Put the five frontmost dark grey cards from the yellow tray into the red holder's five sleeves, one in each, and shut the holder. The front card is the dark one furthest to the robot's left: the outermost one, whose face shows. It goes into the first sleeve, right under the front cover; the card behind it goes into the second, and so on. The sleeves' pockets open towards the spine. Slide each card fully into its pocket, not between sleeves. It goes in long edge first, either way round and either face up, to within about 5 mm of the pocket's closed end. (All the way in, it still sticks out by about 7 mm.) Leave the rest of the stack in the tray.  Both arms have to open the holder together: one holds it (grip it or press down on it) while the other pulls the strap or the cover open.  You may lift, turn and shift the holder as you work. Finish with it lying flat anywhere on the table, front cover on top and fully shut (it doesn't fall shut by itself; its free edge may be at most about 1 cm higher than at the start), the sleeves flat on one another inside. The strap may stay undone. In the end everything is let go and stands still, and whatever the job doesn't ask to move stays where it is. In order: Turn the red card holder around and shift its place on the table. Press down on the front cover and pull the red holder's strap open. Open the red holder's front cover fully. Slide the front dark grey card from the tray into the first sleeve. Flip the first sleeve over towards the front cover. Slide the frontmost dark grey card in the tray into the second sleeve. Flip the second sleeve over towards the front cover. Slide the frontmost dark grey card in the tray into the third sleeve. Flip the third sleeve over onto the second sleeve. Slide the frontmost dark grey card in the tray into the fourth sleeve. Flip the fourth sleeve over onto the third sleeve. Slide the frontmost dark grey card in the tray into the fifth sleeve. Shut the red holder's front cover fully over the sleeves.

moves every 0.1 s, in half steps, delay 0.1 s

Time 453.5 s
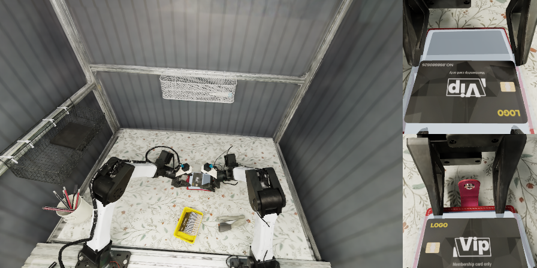C546 R504702359412547505506501600085 L492703360586550494492502400061

L507510505
L505510504
L505508504
L503506503
L501504503
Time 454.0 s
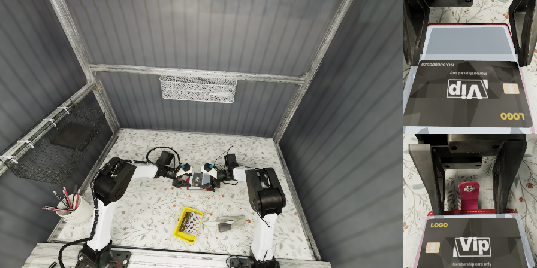C546 R504702359412547505506501600085 L492704361587550495493502400061

hold
hold
hold
hold
hold
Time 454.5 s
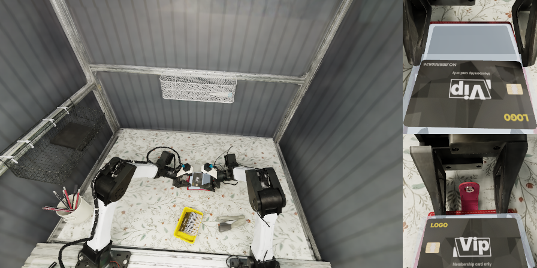C546 R504702359412547505506501600085 L493704361586550496494502400061

L498498499
L498494499
R500506500 L500490500
R500508500 L503486499
R502512501500498500500 L504482500
R502514501 L504478500
R502518501 L512476498
R503522499 L516472498
R503524499 L520470497
R503528499 L523468496
R501528496 L519468495
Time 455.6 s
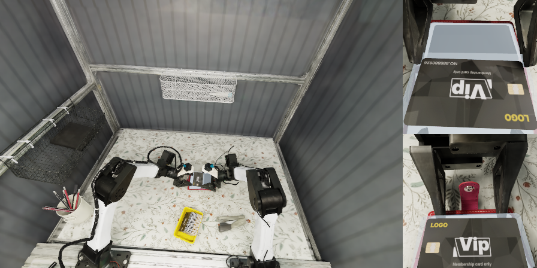C546 R505702360412547506506499600085 L494704362586552497495502400061

R500530496 L523468492
R500532494 L528468489498504495500
R500532494 L527468491498504495500
R500534494 L530470488498506495500
R499536491 L535470488498506495500
